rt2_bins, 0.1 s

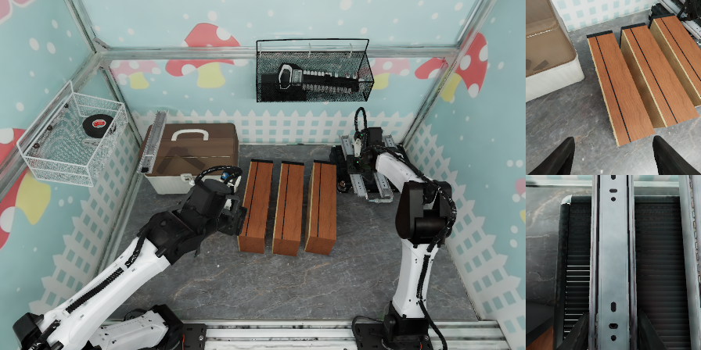R 553 -296 82, 55 1 -84, 2 -100 0, 40. L 262 132 251, 68 -30 -66, -40 -92 0, 68. Camera -127 57 873, 63 -1 -78, 0 -100 1

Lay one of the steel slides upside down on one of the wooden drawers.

0 125 128 139 126 125 130 255 129 127 128 119 133 124 67
